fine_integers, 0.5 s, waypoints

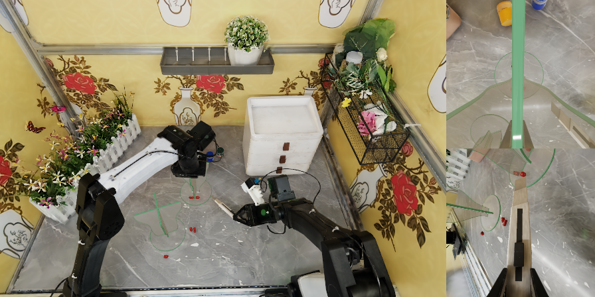R 239 -136 94, 18 75 -64, 40 -65 -65, 25. L 367 18 160, 25 -1 -97, -8 -100 -2, 5. Camera -138 -71 894, 64 -2 -76, -2 -100 1
23851,-13630,9367,-22663,-3808,-4197,2462,36709,1840,15958,-31082,1243,-4028,463

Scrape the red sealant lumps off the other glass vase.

23858,-13626,9375,-22668,-3817,-4189,0,37344,1810,16774,-31039,1093,-4636,0
